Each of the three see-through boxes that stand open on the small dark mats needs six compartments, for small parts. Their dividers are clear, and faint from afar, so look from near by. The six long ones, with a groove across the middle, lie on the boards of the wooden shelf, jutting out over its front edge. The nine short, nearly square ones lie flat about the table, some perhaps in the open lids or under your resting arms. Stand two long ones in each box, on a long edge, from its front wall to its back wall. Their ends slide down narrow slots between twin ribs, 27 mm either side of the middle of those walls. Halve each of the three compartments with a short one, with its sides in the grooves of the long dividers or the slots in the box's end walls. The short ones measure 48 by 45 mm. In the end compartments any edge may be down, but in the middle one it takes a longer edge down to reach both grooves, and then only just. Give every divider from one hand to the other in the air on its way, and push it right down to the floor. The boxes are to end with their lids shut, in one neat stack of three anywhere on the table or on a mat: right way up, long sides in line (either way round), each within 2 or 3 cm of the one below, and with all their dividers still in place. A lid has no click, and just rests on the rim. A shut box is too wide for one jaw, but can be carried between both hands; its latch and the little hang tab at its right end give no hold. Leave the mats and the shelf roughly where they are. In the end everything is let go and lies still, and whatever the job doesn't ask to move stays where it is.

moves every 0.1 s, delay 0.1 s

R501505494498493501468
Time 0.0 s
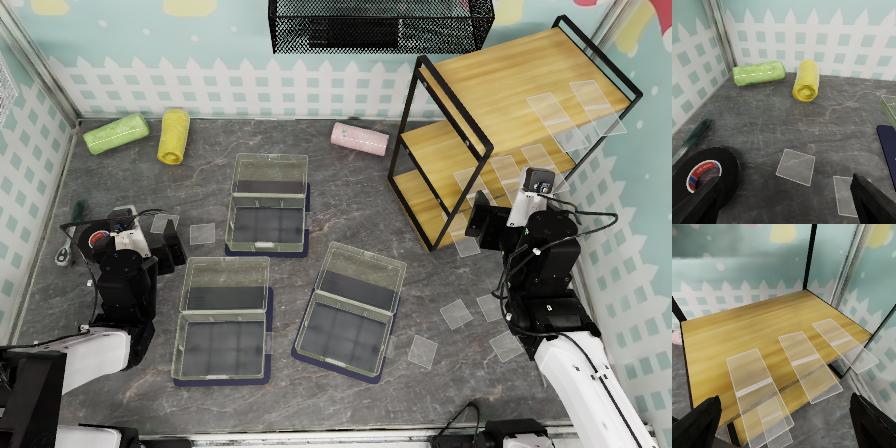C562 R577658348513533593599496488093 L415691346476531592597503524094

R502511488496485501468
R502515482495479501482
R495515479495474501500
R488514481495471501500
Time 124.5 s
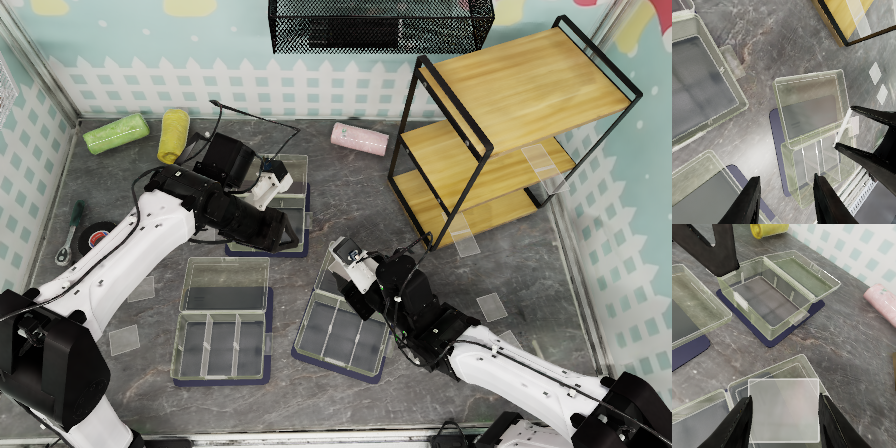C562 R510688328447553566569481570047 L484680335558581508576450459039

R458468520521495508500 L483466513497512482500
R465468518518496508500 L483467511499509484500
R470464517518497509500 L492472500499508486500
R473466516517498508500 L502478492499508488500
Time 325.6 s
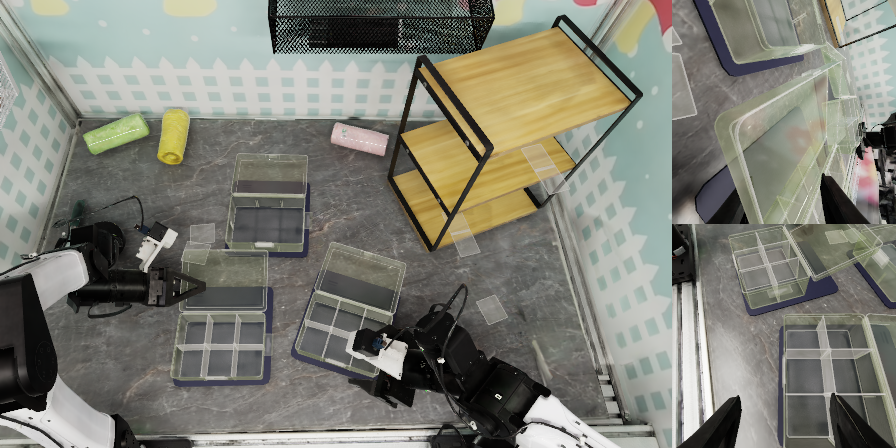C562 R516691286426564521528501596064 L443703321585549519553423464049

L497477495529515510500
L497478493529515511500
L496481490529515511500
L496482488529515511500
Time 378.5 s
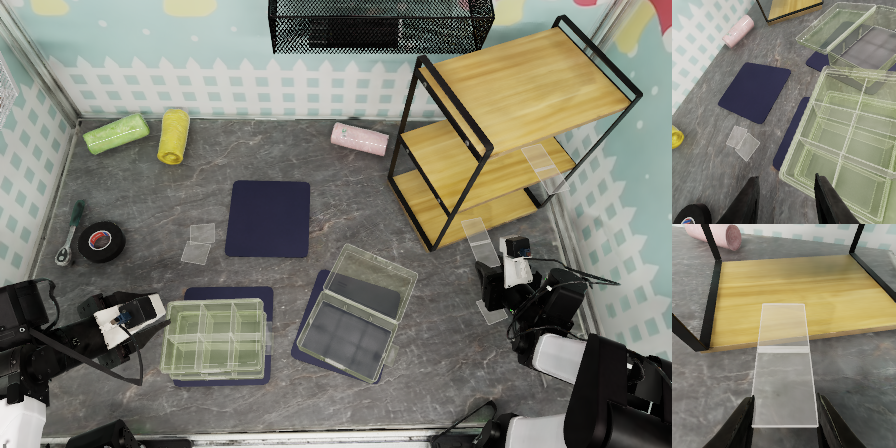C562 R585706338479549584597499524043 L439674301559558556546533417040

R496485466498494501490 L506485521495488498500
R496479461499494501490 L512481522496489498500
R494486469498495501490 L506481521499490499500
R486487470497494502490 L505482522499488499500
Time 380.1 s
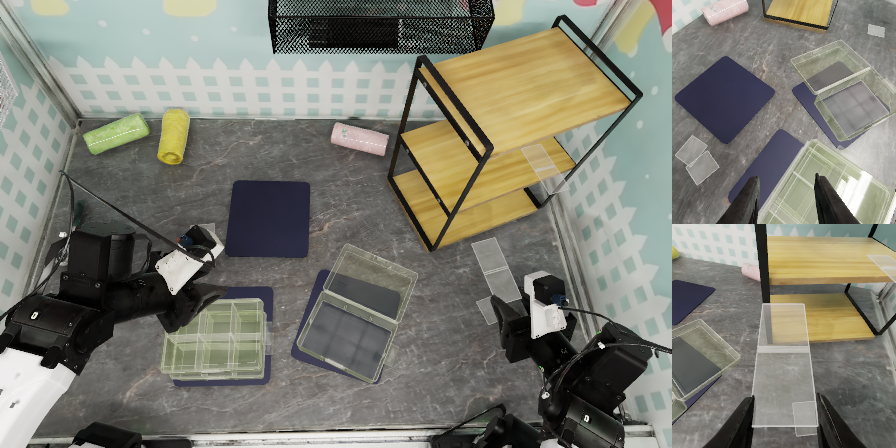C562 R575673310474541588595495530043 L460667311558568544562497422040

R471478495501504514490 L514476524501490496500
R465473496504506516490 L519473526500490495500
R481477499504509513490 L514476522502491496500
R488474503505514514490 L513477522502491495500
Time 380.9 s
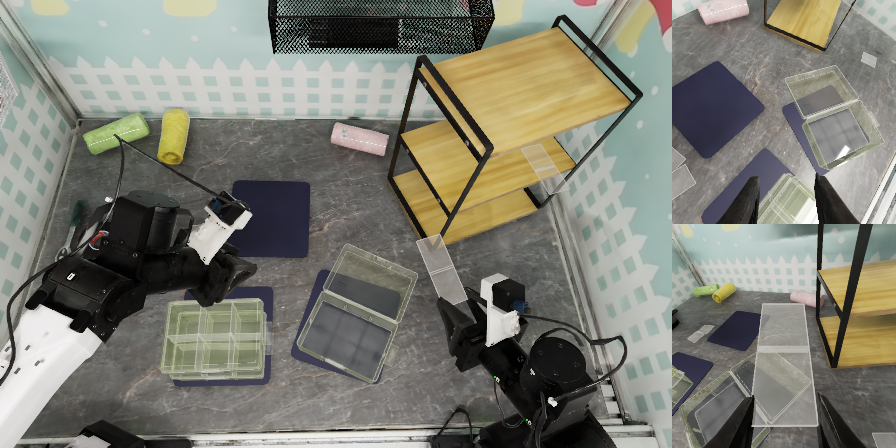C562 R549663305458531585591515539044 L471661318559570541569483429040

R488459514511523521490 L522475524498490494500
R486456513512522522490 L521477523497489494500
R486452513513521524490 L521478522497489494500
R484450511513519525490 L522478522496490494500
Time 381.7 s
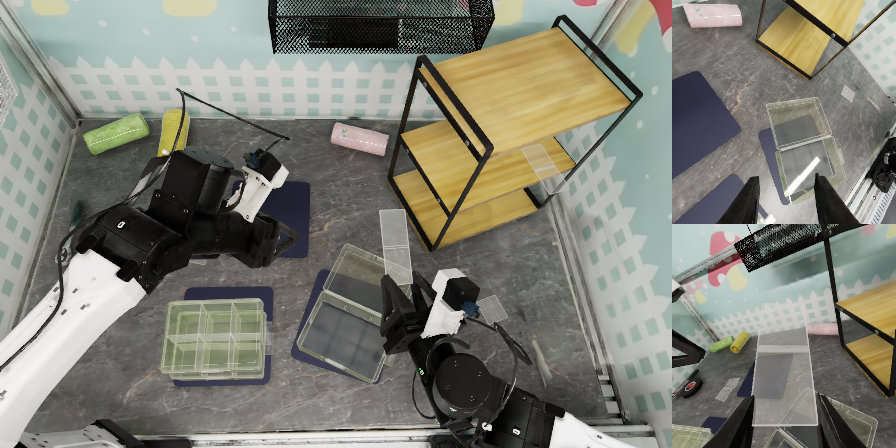C562 R527652309470510595590535525044 L487654327562570536573466441040

R474459515511512534490 L529476523494489493500
R484468513509510529490 L522479521496491494500
R491480515507508528490 L519485518497491495500
R497488518506507529490 L517490516498492496500
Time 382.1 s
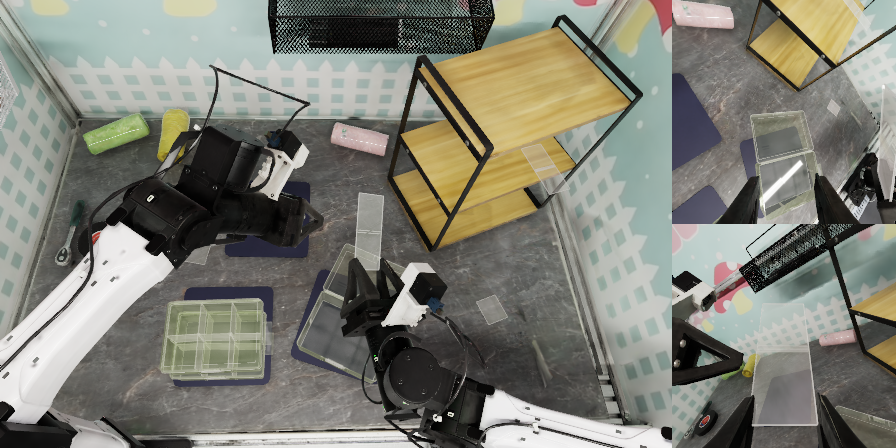C562 R516650314478500597585549520044 L495650331564569534574457449040

R496501522504506527490 L520490517498492495500
R498505518503504520490 L518490516500494496500
R499505514503502518490 L514491516501494496500
R499502512503502517490 L512491515503494497500
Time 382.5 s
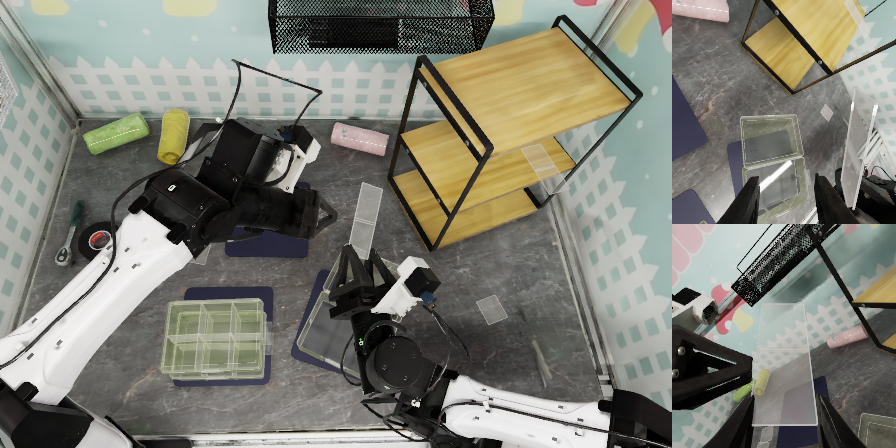C562 R514653320484495599575564515044 L500650333564570532575451455040

R497505512502501514490 L513491515503495497500
R496506510501500512490 L513491515504495497500
R497503508501500510490 L511490516505496497500
R498502507501500509490 L509489515505496497500
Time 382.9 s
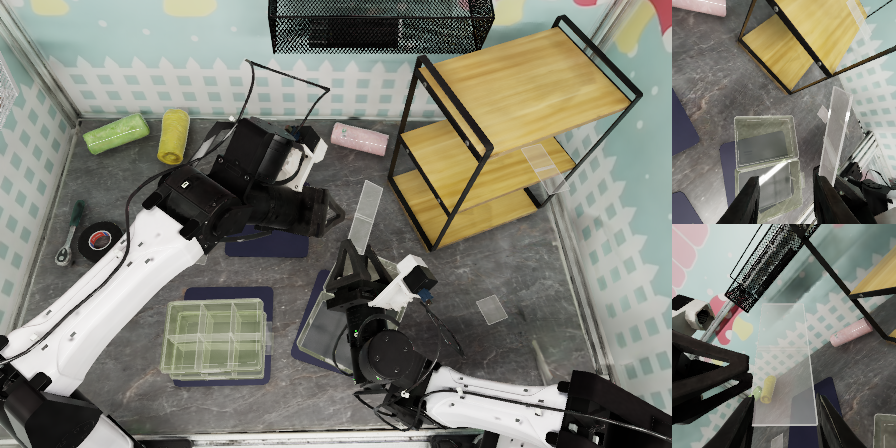C562 R513657323487493599568572514044 L503652333564570530575449459040

R498502507501500507490 L509487516506496497500
R498501506501500506490 L509487516506496497500
R497501506501500505490 L509488515506496497500
R496501506501499505490 L509489515506496497500
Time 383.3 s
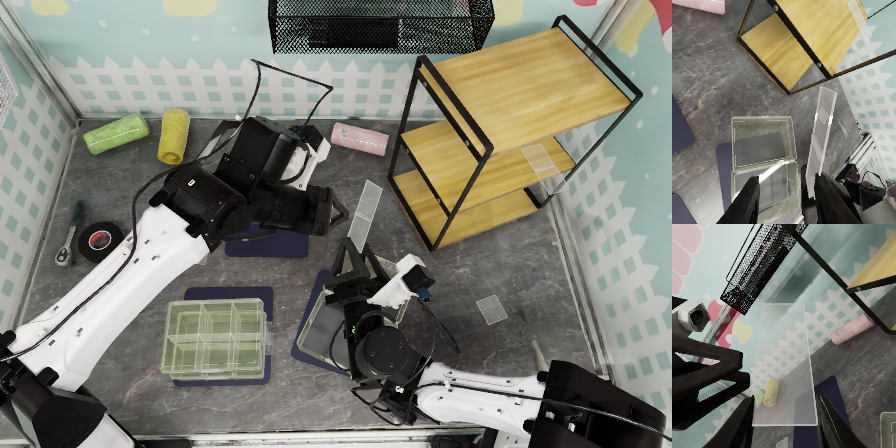C562 R513659325489493599564576513044 L504652334564571530575448460040

R497499505501499504490 L508489515507496497500
R497497504501499504490 L507487515507497497500
R498494502501499503490 L506486516508497497500
R498495502 L505486516508497498500
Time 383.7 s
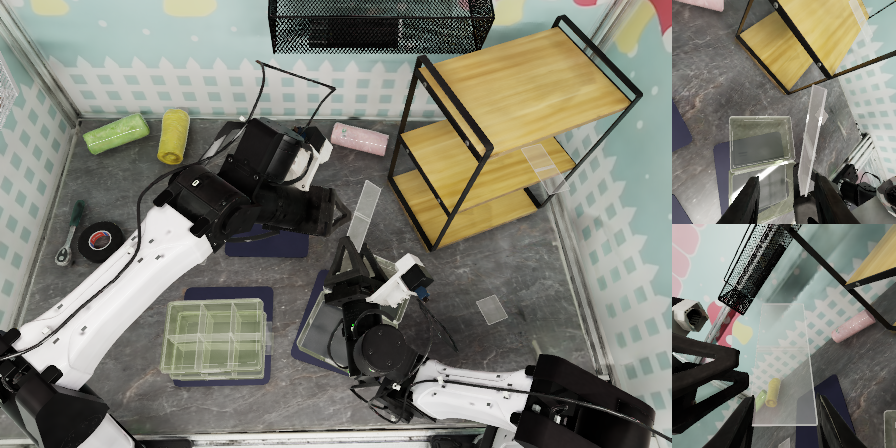C562 R512661326489492599562578513044 L505652334564571529576447461040

R498495502 L505487515508497498500
R498495502 L505487515508497498500
R498495501 L504489513507497498500
R498496501 L503492509505498498500
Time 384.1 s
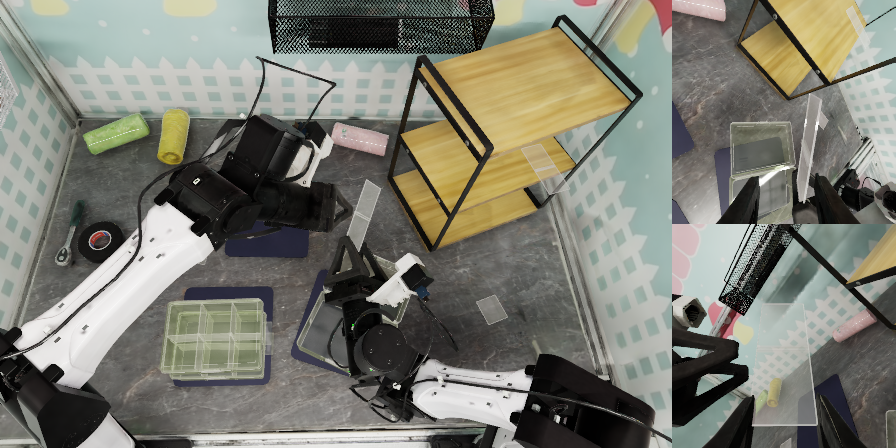C562 R512661326488492599561578513044 L506650336564569534576448460040

R498496501 L502495505503499499500
R499497501 L501498502
hold
hold
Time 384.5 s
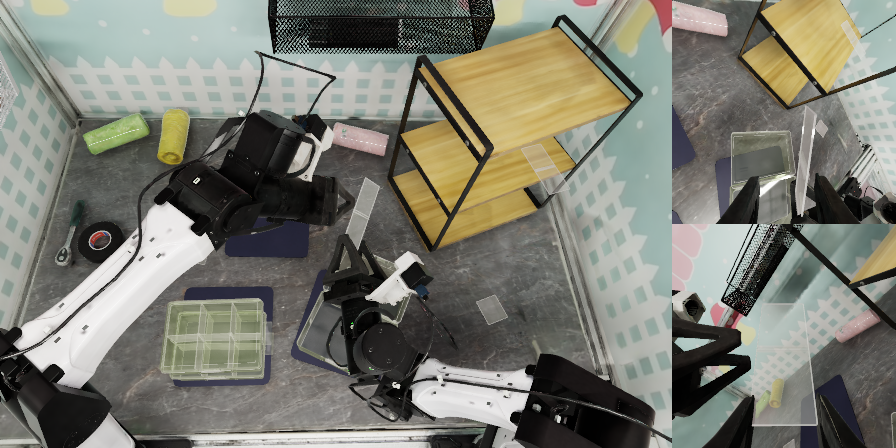C562 R512660327488492599560578514044 L506649338565567536576449459040

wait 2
L507502496502502501500
L513504492504504501500
L516505491506505501500
L513507493506505502500
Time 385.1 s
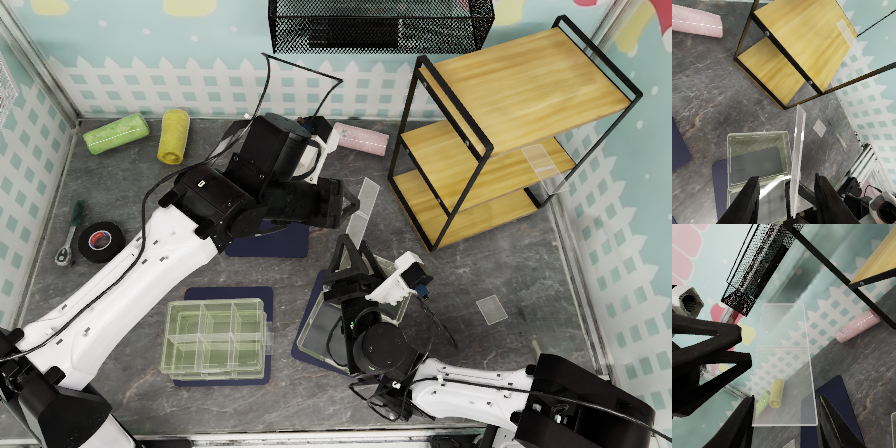C562 R512660327488492599560578514044 L509648336566566536575450457040

L507511498504503502500
L504511501503502502500
L503513502
L504515501
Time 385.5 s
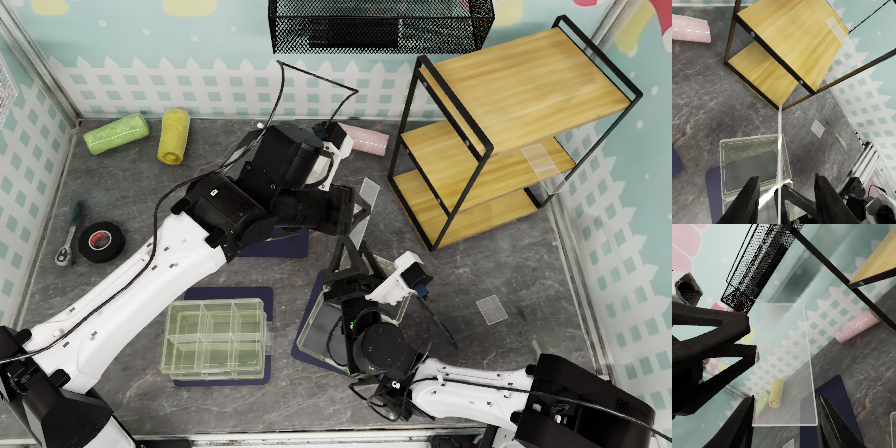C562 R512660327488492599561578514044 L513649335567565537573452452040

L504517501
L504517501
L501514500
L500511500
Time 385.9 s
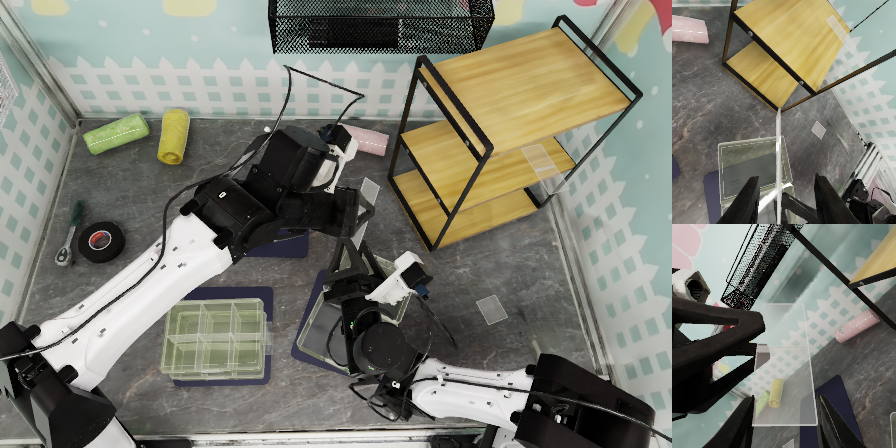C562 R512660327488492599561578514044 L514651336567564537573452451040

L499510499
L498509499
L498510499
L498510499
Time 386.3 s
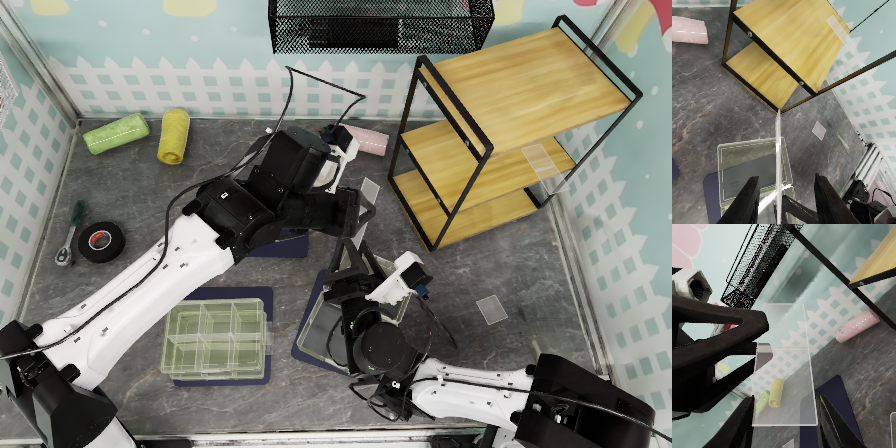C562 R512660327488492599561578514044 L515651336567564537573452451040

L498508499
L499504499
L499502500
hold
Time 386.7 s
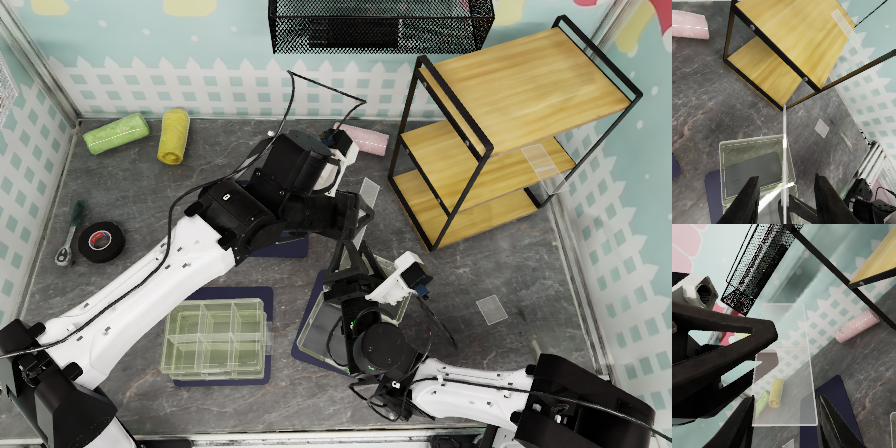C562 R512660327488492599561578514044 L514654336566566537574453451040

hold
hold
hold
L500499500500499500460
L500499500500499500460
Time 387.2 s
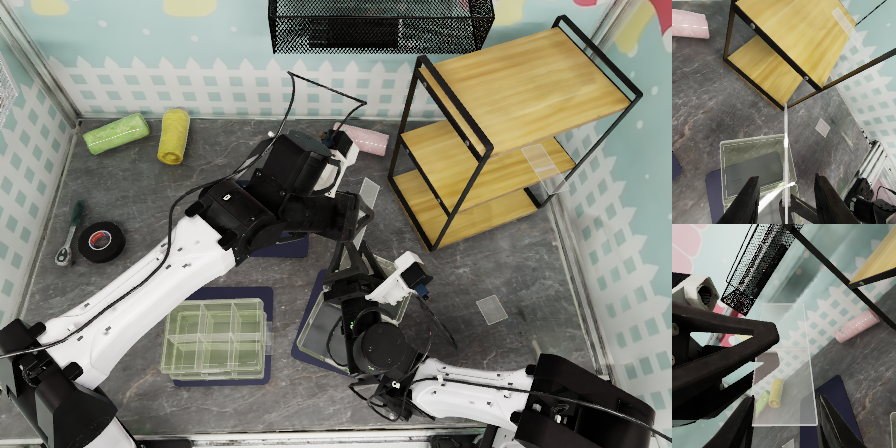C562 R512660327488492599561578514044 L514654336566566537574453451029

L500499500500500500483
L500499499500500500494
L500499499500500500494
L500499499500500500494
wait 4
R500500500500500500520 L500500500
R500500500500500500520
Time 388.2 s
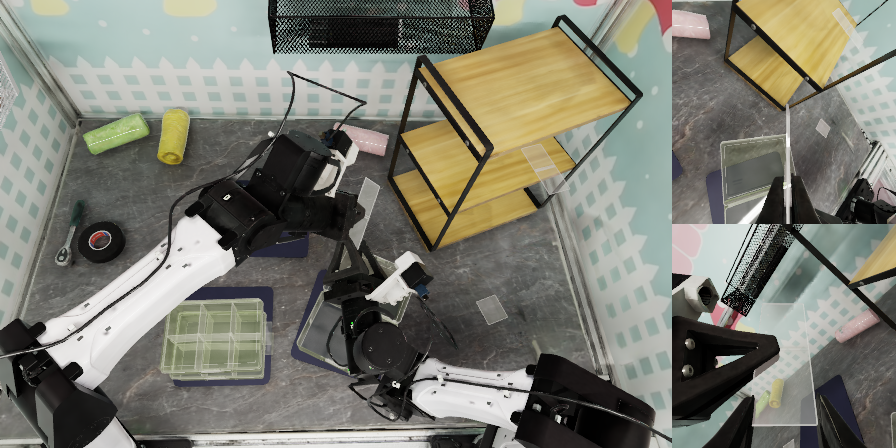C562 R512660327488492599560578514044 L514654336566566537574454451006

R500500500500500500518
hold
R501501492
R501502484
R515504479499500496500
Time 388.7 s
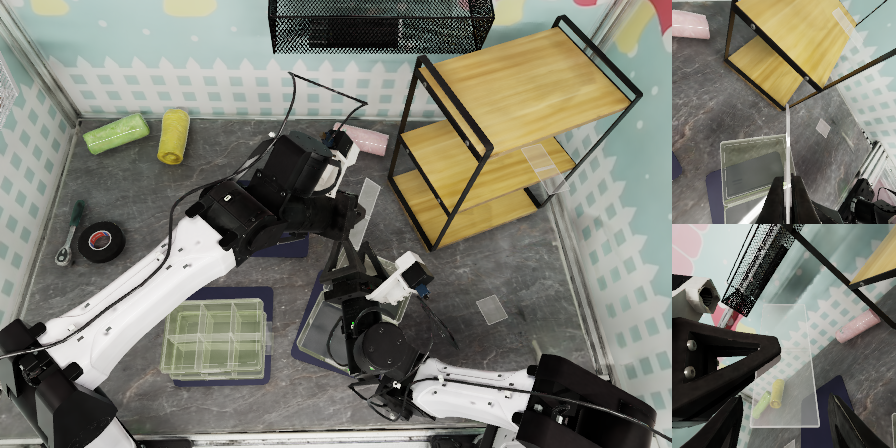C562 R512659326488491599560579514062 L514654336566566537574454451006

R529509475497499491500
R531511482497501491500
R533512494496500488500 L497504494500501503494
R533517506494499484500 L494508487500503507494
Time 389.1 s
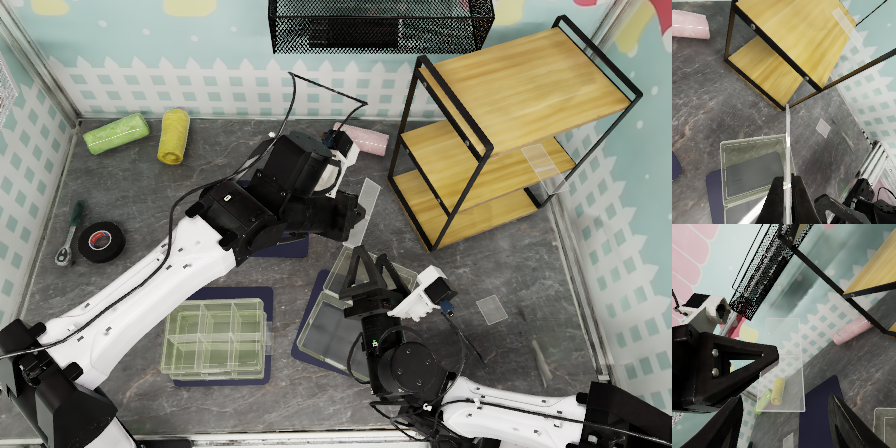C562 R519657320486491599560578516062 L514654336565566537574454451006

R540520511493497481500 L490512482500504511494
R526519508494496485500 L490510483500504509494
R520524507492493483500 L490512482500504511494
R519528508490491481500 L490514481501505512494
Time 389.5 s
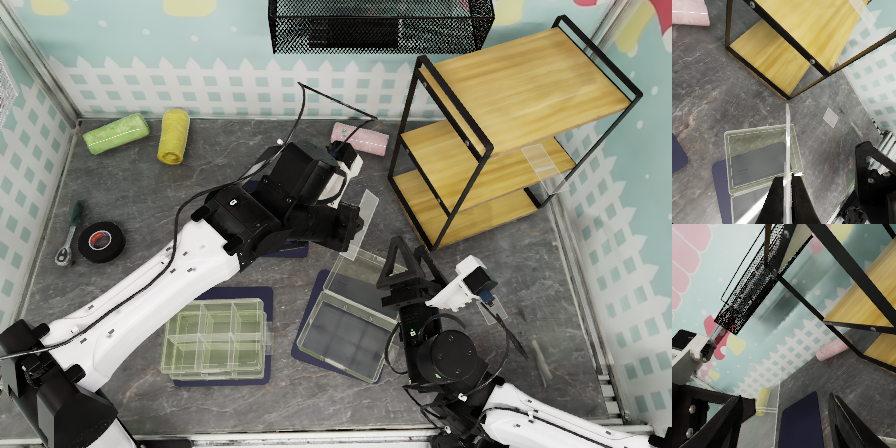C562 R533655323488493599567573513062 L514658332561571534576459449006

R531525511490492480500 L490516479501506514494
R520522506492492485500 L492512483501505511494
R515527506490490484500 L490514483501504512494
R516529507489489483500 L490516483501504513494
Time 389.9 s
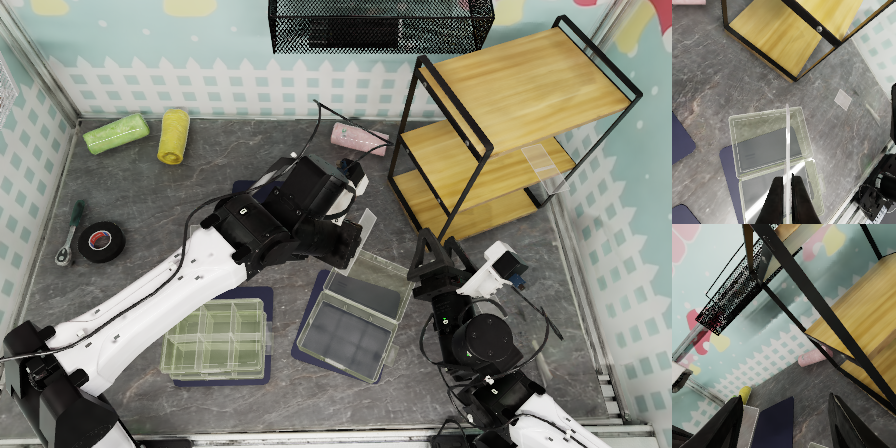C562 R544656327487498599575565512062 L513663327555578531577467445006

R529526510489491483500 L489521480501505516494
R517519505492491487500 L491516484500504512494
R512517506492489488500 L490518485500504513494
R514513508493488487500 L489522485500504515494
